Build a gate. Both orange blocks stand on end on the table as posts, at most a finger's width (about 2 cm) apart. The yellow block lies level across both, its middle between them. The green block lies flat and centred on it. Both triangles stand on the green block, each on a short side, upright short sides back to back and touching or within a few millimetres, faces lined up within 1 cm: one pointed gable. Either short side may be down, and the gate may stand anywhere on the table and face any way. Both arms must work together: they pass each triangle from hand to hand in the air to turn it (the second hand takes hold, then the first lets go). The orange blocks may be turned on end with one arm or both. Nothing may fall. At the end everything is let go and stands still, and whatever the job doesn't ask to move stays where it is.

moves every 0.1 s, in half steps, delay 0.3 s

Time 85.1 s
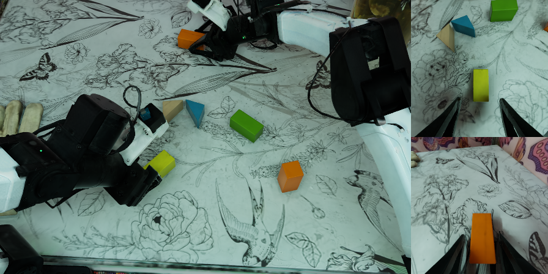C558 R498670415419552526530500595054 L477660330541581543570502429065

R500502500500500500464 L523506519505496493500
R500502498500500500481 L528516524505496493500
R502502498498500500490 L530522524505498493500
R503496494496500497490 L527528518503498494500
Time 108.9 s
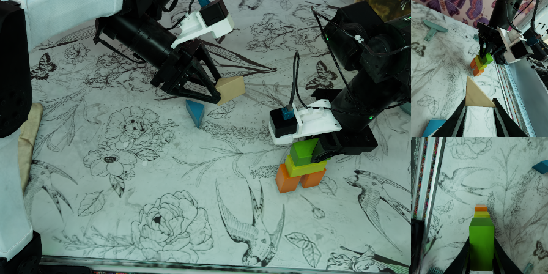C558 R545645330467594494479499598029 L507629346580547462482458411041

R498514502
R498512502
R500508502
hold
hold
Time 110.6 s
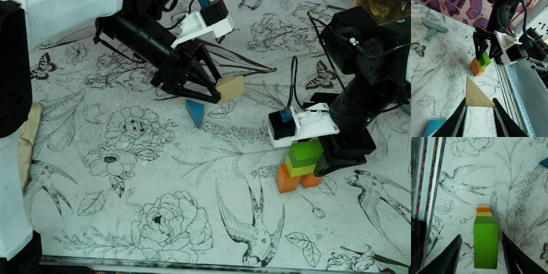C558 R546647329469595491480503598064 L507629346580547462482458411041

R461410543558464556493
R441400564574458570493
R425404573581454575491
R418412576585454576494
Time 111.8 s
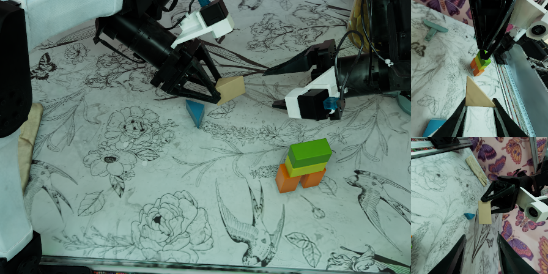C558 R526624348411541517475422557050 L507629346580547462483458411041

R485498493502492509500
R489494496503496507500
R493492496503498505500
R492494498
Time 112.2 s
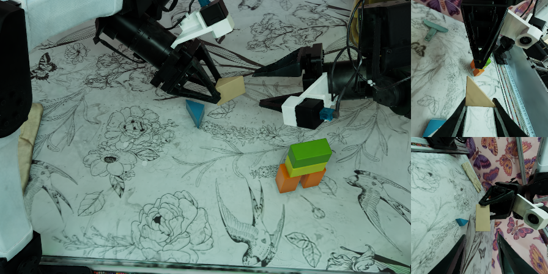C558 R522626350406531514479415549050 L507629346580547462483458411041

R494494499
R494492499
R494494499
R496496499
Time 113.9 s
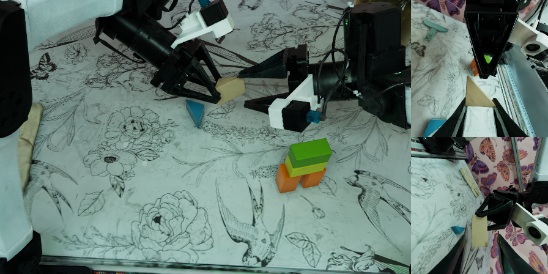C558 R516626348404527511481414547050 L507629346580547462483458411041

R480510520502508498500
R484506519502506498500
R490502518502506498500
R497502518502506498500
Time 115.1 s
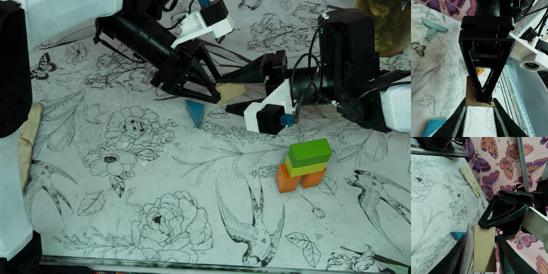C558 R509629350405529512480415548050 L507629346580547462483458411041

R499496504
hold
hold
hold
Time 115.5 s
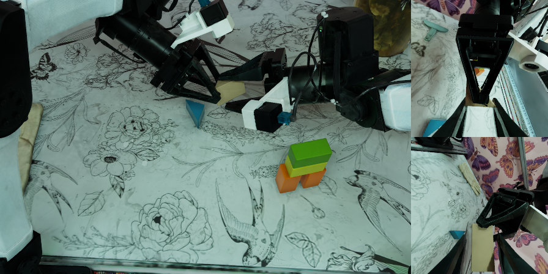C558 R509629351405529513480415548050 L507629346580547462483458411041

hold
hold
hold
R500500498500498500468
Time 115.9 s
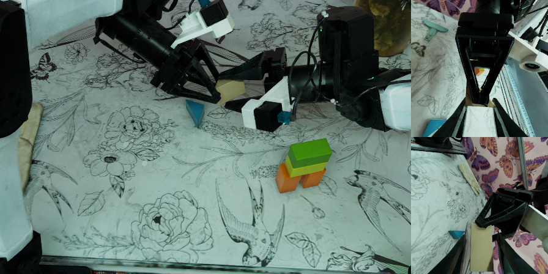C558 R509629351405529513481414548050 L507629346580547462483458411041

R500500498500498500468
R500500498500500500483
R500500498500500500490
R500500498500500500490
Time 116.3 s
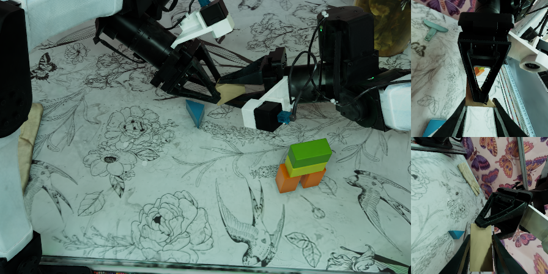C558 R509629351405529513481414548032 L507629346580547462483458411041

R500500498500500500490
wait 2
L500500500500500500527
L500500500500500500527
L498498502500500500519
hold
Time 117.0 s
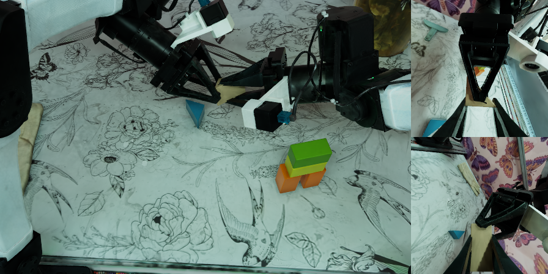C558 R509629351405529513481414548029 L507629346580547462483458411045

L498498498
R501502496 L497500495
R513508494494500497490 L487496493498502502500
R528516493491502492490 L477492493496504501500
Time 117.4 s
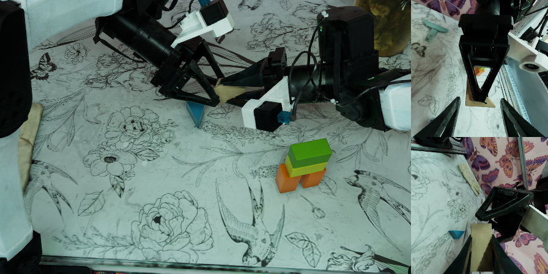C558 R509629351405529513481414548029 L507629347580547462483458411067

R547530481476508477490 L460488498497504506500
R561540469466514465490 L446488506498504510500
R573540461462524446490 L432516525516510534500
R581538463462532433490 L423542540534518556500
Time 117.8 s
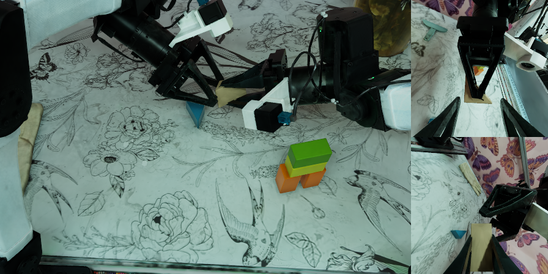C558 R510630350406531513479416551029 L506628347579547461482458411067

R594528459462540421490 L439570551547524570506
R607526452460544413490 L453586552552524577506
R610518438457548408490 L468598551554524580506
R611512432455550408490 L482600549558524581500
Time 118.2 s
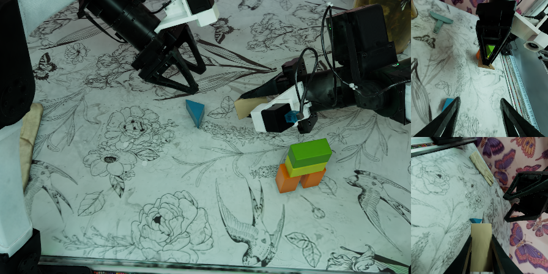C558 R520633346417553517469431566029 L498629354571562466485466407068

R608508427457554410490 L492596549558524577500
R608506427456556412490 L498590553561522575500
R594510427457554416490 L504578542553518561500
R581514430457550420490 L511570529543516551500
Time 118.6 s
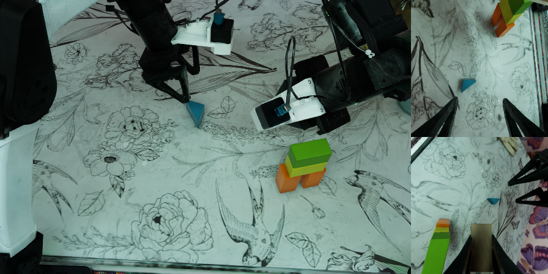C558 R531632340448583521463456581029 L496642359538590478479486403075

R560520444462540432490 L509554516530510534500
R542520461471532441490 L504548503515506525500
R529518477480522457490 L496534497507502516500
R521516486486512469490 L493522496502500509500
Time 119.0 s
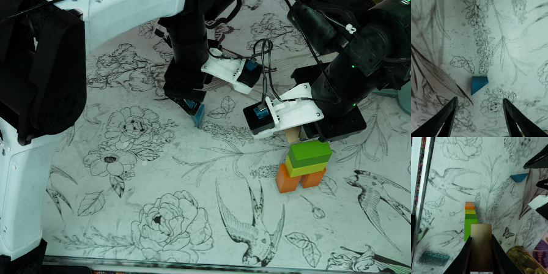C558 R539631332484598513471483594029 L499653362510600498468501405075

R521508488490508480490 L491516494501498506500
R518500489492504486490 L493514495
R516496489494502489490 L493512495
R514496491496500491490 L493510495
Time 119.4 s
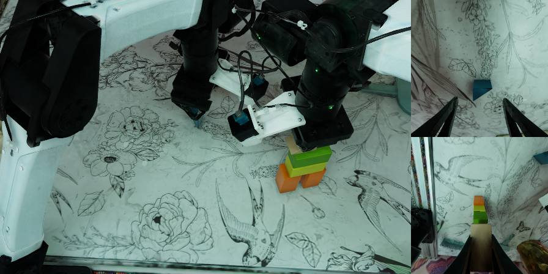C558 R540634330501600505479496598029 L500657362504600502465503406075

R514498491496498491490 L493510495
R514498491494498491490 L495508495
R512498492496498491490 L499504496
R509500494497498493490 L501502496
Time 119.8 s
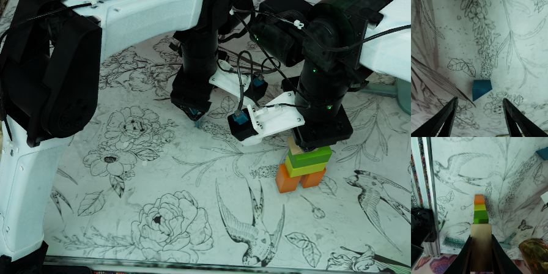C558 R541634329504600504481497598029 L500657362503600502465503406075

R507502495 L500502498
R505502497
R502502498
hold
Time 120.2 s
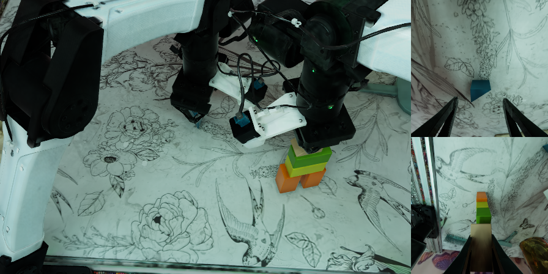C558 R542634329507600503480499598029 L500658362501600502466502406075

hold
R495508503500500502490 L501512504500502498500
R492516509499500504490 L502522509503504496500
R490522510 L502532509
R489530512 L502538509
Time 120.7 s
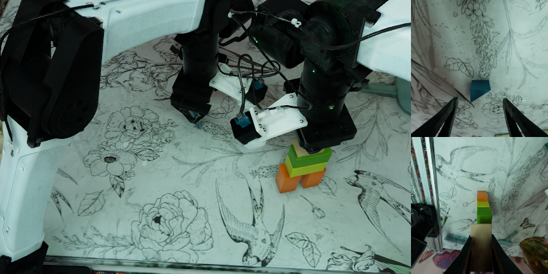C558 R542634328508600502480499598029 L500658362501600502466502406075

R492528509 L502536509
R494526509497500504490 L501536506500502498500
R495518507 L499530504498502500490
R495516505 L497524504498502500490
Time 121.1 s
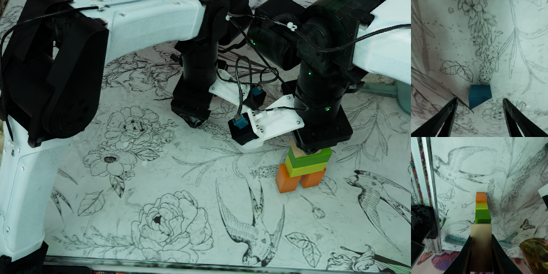C558 R542635329508600502480499598029 L500662362502600503466503406075

R495514503 L497514504498502500494
R496512501 L498508502
R498510502 L500504502
R498510502
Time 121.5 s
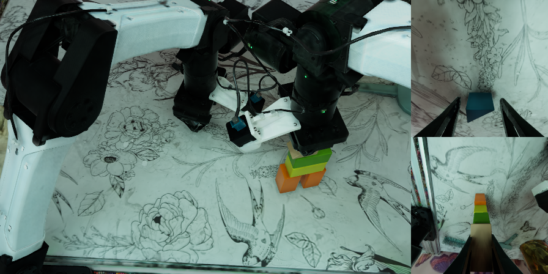C558 R541638330508600502480499598029 L500667362501600502466502406066

R498510500
R498508502
R498504502
hold
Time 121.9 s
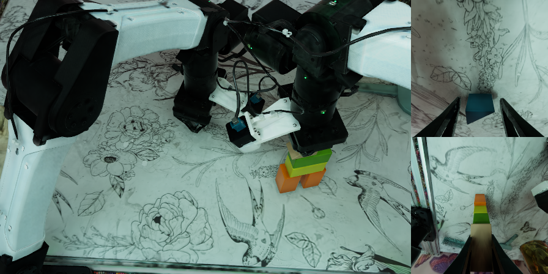C558 R541638330507600502480499598029 L500668362501600502466502406066

hold
hold
hold
hold
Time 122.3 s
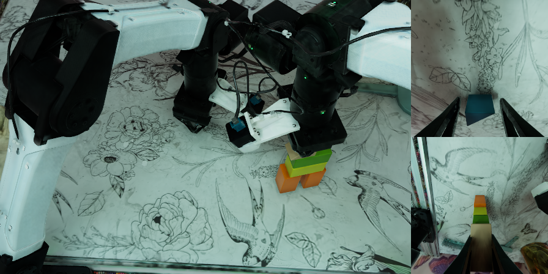C558 R541639330506600501480500598029 L500668362501600502464502407066

hold
hold
hold
hold
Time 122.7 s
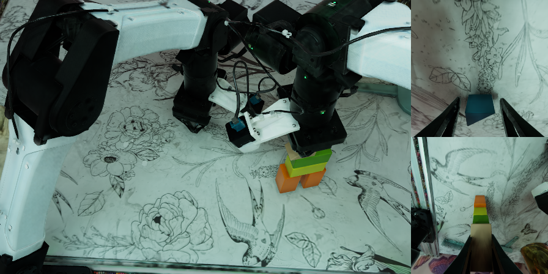C558 R541639330506600501480500598029 L500668362501600501464502407066

R500500498498500498537 L500500500500500500464
R500498498498500498537 L500500500500500500464
R502498498498500498523 L500500500500500500480
R503496496 L500500500500500500489
R503484494 L498500500500500500489
R504474493498500498500 L496500497500500502489
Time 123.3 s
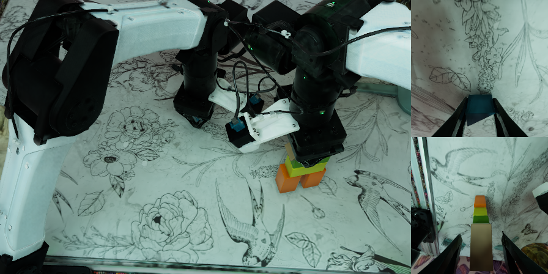C558 R541639330506600501480501598064 L500668362502600501464502407042

R502454500502502498500 L494490491497498504490
R500440512509502498500 L491480484493494505490
R484430540544498494500 L489464475482470507490
R472426562575494490500 L487450465474446509490
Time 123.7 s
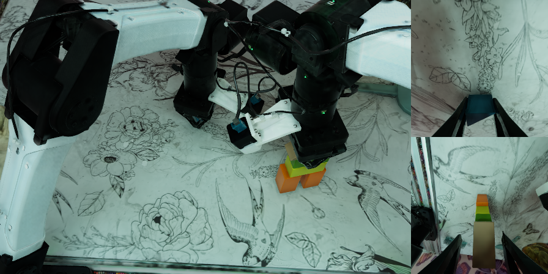C558 R541638329507600500480502598064 L500668362502600501464502407042

R432432568603490496491 L494442466466422510490
R399428578620488509491 L495442462459406510490
R387442569623488516490 L505446466453400509490
R383452565623490518494 L509446465452398507490
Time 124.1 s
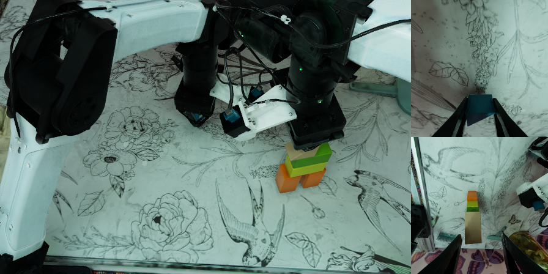C558 R537630333510598518474485595062 L499664360500600495477495403042

R394468553611488518500 L518444469452396505490
R404472542601486516500 L524442470453396503490
R430482533577486511500 L528442471453396503490
R448490526559488510500 L530444471451398503490
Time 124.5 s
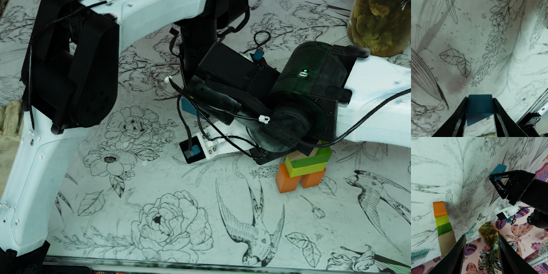C558 R521628337503577564460442571050 L502657360506598479521478405042

R471496521540492502500 L532446472451398503490
R489502512525496495500 L535448476451396503490
R495494507517500497500 L536448481453398501490
R497488504512502502500 L538444483457400500490
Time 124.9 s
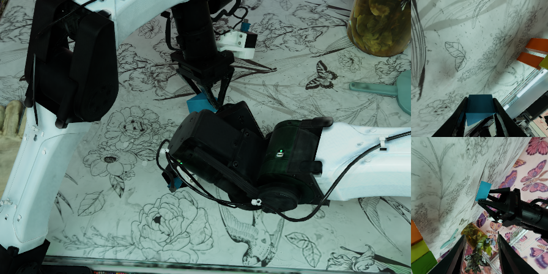C558 R513633339495554584452425545050 L507650358521592466562461432042

R495486503511502504500 L538434485468416496490
R496486501511502504500 L537428487479430492490
R495484503511502506500 L527438485490454490490
R495484503511504506500 L516454481496474491490
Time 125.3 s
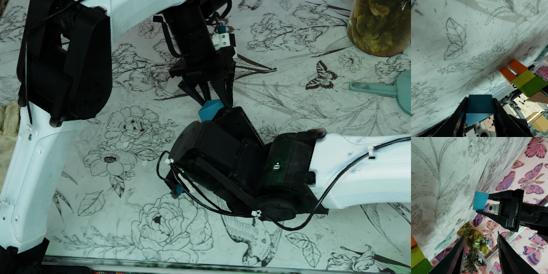C558 R513635340495550586447425541050 L510649355535584458586454479042

R495484503509504506500 L513464488500486492490
R495482503509504506500 L509468494502492492490
R494486501509502508500 L509466498504496493490
R496488501507502505500 L507466495505498495490
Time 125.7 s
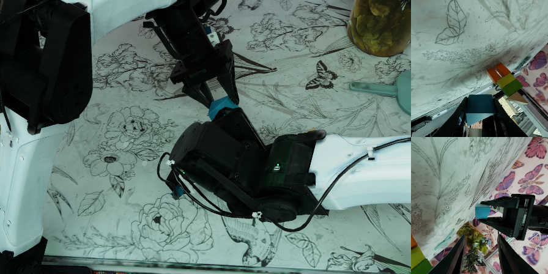C558 R513635340495550587447425540050 L513645353545580460588452503042

R498492502503502505500 L505466493505498495490
R500496502 L505466495505498495490
L503468494505498495490
L503478496
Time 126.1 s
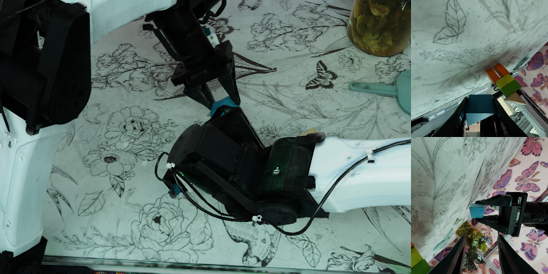C558 R513634340495547588449423538050 L513645353546579460587451505042

L503492496
L501504496
L501506496
L501506496
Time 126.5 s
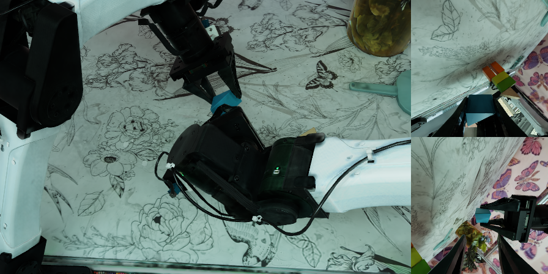C558 R513634340495546589449423538050 L513640353549579463586449504042

L502504498
hold
hold
hold
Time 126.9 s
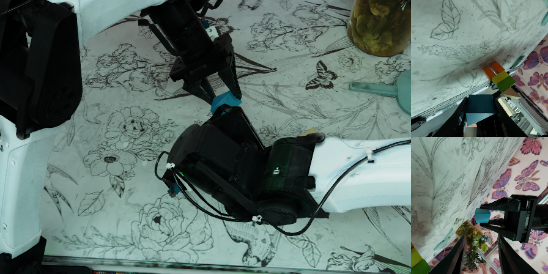C558 R513634340495546589450422538050 L513640353549579463586449505042

hold
R495500513500498502500
R491504525
R489510535
R488516538502496502500
R486520538
R489522535500494500500
R492526531498494498500
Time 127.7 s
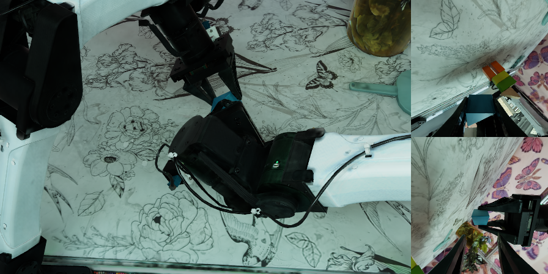C558 R513634343496546589451422538050 L513640353549579463586449505042

R497530528499494496500
R498528520499496496500
R499526514499496496500
R501524506497496495500
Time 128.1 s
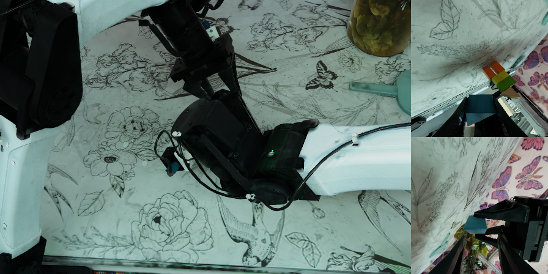C558 R512636349495545589452421538050 L513640353549579463586449505042

R502520502497496495500
R502518500497496495500
R502518498
R502518498
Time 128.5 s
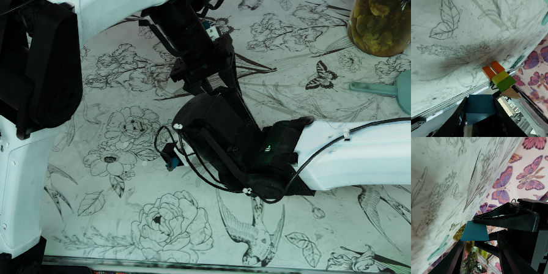C558 R512637352496545589452421538050 L513640353549579463586449505042

R502518498
R502516498
R502512498
R500506500
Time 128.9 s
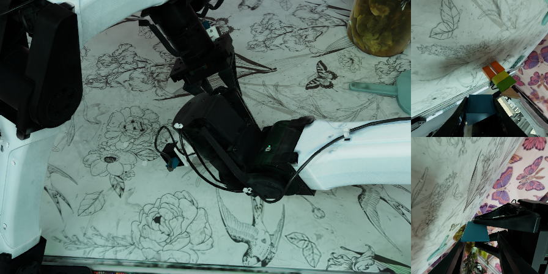C558 R512637352495546589451421538050 L513640353549579463586449505041

hold
hold
hold
hold
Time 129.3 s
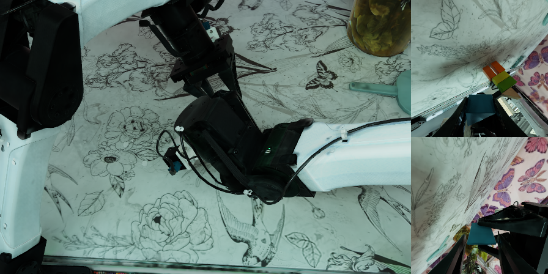C558 R512639352495547588449423538050 L513641353549579462586449505041

R502500500500500500468
R502500500500500500468
R500500500500500500483
R500498500502500500490
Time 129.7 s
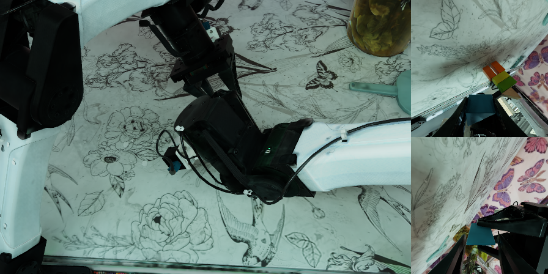C558 R512639352495547588449422538050 L513641353549579462586449505041

R500498500502500500490
R500498500502500500490
hold
hold
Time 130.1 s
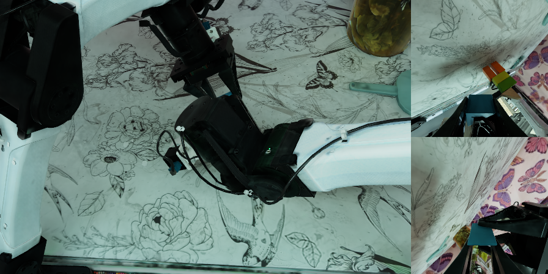C558 R512639352495547588449423538029 L514641353549579463586449505042

L500498500500500500527
L500498500500500500527
L498498500500500500519
L496498497
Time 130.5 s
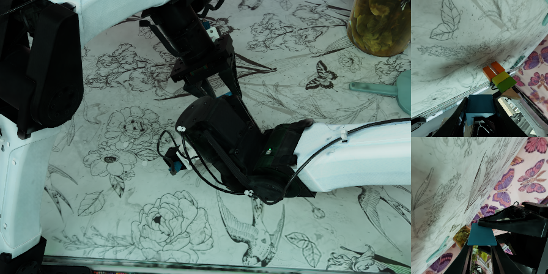C558 R512640352495547588449423538028 L514641353549579463586449505045

R502498500 L488492498498502502500
R504500499498502500490 L482486500
R505498487 L472476507
R507494475496504497490 L465472512497502504500
R519496455490504490490 L440462523511500508500
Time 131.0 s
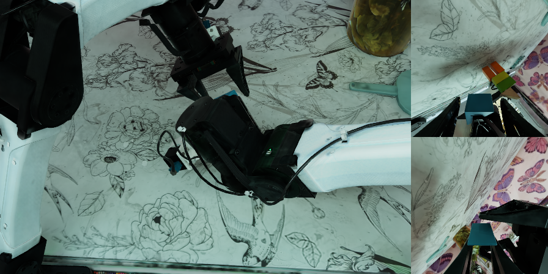C558 R512640352495546588449422538028 L514640353549579463586449504067

R529496436485502485490 L421458527522500512500
R539480434467506490490 L395458514533498517500
R546464440454510495490 L377444502546498517500
R545444437434514503490 L373450483548498514500
